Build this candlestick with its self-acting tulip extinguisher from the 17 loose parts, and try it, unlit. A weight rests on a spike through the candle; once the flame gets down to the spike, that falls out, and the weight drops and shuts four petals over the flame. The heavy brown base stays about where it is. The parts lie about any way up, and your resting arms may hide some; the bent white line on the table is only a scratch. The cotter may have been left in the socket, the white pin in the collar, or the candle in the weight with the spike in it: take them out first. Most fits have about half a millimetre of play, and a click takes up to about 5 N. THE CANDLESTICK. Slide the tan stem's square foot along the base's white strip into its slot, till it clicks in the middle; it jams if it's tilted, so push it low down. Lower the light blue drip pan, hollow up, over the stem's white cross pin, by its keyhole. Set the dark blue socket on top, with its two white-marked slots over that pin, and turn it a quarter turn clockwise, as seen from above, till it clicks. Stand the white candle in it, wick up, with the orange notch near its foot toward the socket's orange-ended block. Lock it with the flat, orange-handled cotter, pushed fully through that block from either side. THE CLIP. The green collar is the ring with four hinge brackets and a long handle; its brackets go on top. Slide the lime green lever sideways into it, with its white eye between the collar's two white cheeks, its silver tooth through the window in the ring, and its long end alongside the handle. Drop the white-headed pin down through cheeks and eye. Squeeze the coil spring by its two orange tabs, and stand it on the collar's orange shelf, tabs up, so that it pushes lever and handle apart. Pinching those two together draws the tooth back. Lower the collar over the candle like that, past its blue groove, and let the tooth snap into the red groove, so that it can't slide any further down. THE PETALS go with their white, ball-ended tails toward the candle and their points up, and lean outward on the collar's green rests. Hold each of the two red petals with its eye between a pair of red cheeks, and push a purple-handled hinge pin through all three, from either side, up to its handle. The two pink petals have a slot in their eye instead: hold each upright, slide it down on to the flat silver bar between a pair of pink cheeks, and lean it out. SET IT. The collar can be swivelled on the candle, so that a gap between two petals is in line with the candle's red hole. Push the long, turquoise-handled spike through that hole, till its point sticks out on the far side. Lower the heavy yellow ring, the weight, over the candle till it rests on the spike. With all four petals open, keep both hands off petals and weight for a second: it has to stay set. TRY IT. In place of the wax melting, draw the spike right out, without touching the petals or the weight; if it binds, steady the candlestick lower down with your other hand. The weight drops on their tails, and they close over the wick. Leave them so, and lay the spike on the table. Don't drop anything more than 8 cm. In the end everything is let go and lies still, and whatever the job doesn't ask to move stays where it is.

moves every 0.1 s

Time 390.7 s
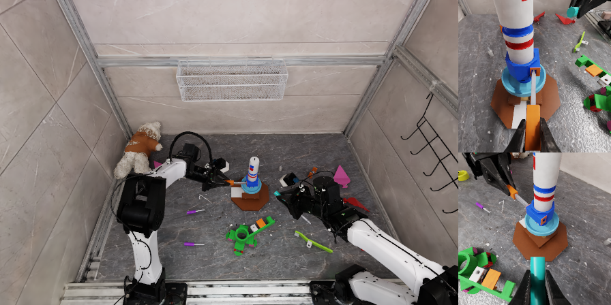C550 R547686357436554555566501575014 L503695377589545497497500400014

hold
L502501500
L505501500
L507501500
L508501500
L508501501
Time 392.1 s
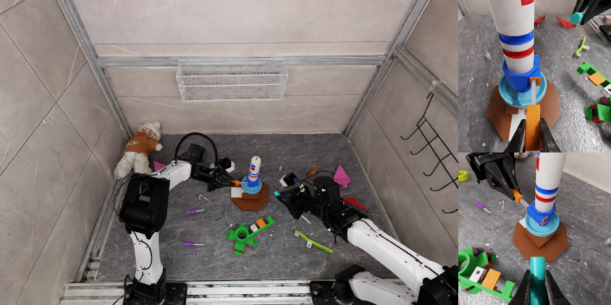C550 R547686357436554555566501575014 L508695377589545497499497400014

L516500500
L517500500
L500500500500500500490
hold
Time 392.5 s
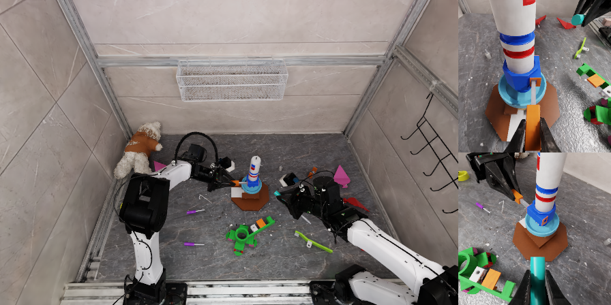C550 R547686357436554555566501575014 L508695377590545497499495400014

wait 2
L502499498502498502490
L502498497503496504490
L504498497502496504490
L507498498502497504490
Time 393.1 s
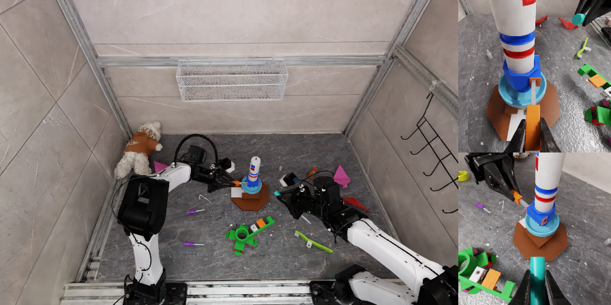C550 R547686357436554555566501575014 L508695376590544499501496400014

L509498499501498504490
L511498499502498503490
L514498499502499503490
L515498500503499504490
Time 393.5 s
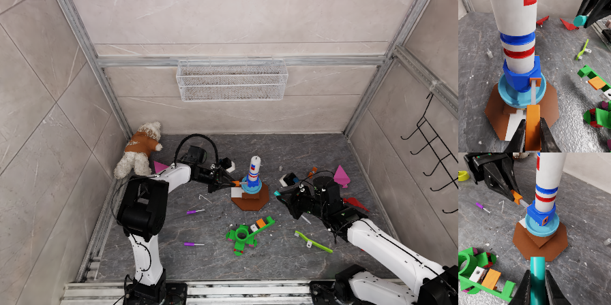C550 R547686357436554555566501575014 L508695376590545500503494400014

L518499500503500504490
L520499500504500503490
L521499501504500503490
L500500500500500500490
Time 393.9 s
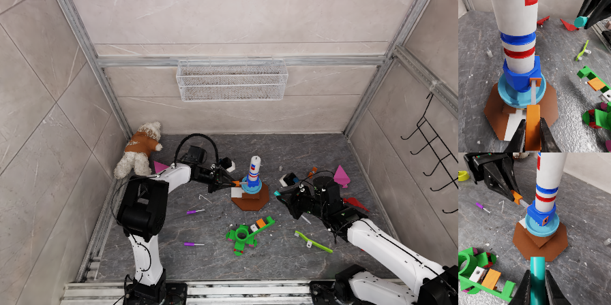C550 R547686357436554555566501575014 L509695376589545500504493400014

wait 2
L502500499
L498500500
L493500500
L490500499
L487500499
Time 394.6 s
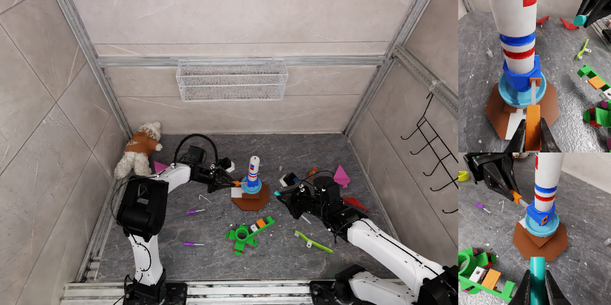C550 R547686357436554555566501575014 L508695376589545500503494400014

L488500499
L488499498
L487498498
L486498498
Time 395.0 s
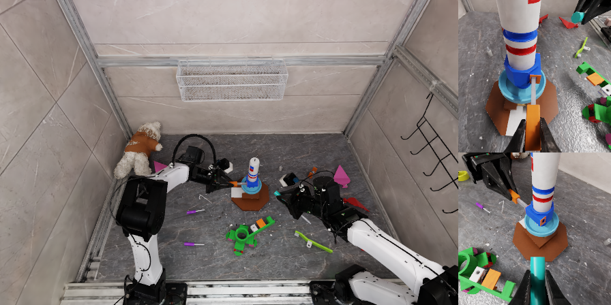C550 R547686357436554555566501575014 L506696376589545500502495400014

L487497497499498501490
L487496497501497503490
L488496496502496503490
L489496497502496504490
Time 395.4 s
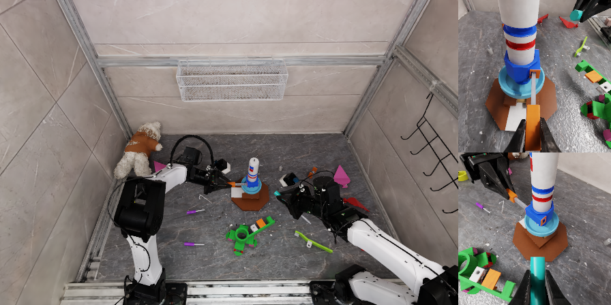C550 R547686357436554555566501575014 L504696375589545501504495400014

L491495499502497503490
L493494502502498503490
L493495502502498503490
L493494502502498503490
L494494502502498503490
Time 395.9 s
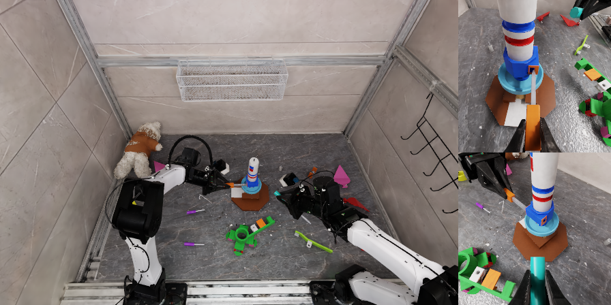C550 R547686357436554555566501575014 L503696374589546501505494400014

L496495502
L498496502
L499498503
L499498503
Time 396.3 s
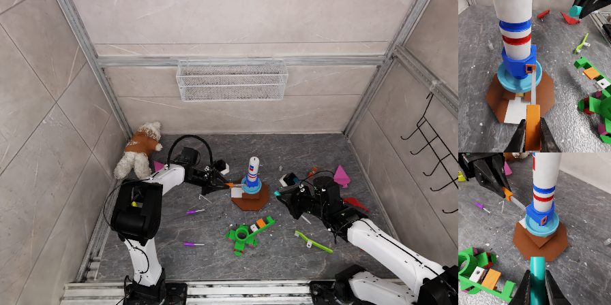C550 R547686357436554555566501575014 L502695374588548502505494400014

L500498503
L500497503
L500497503
L500497502
L501498502
L501498501
L501498501
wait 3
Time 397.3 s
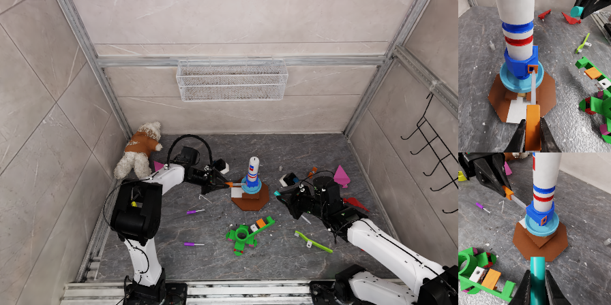C550 R547686357436554555566501575014 L502695375588548503506496400014

hold
hold
L500501501501501498490
L500503503503501496490
L503503502503502496490
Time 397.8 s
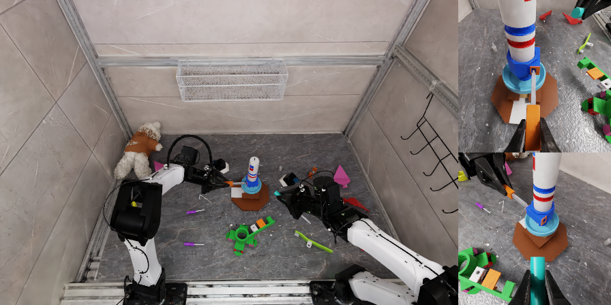C550 R547686357436554555566501575014 L502695375588547504506498400014

L506504500501502497490
L507506496499502497490
L505507495497502498490
L503508494496502498490
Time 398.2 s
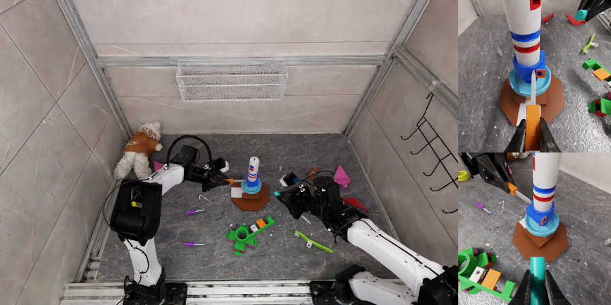C550 R547686357436554555566501575014 L502693377589546507506503400014

L503509493495502498490
L503509493495502498490
L503509493495502498490
L503509493495501499490
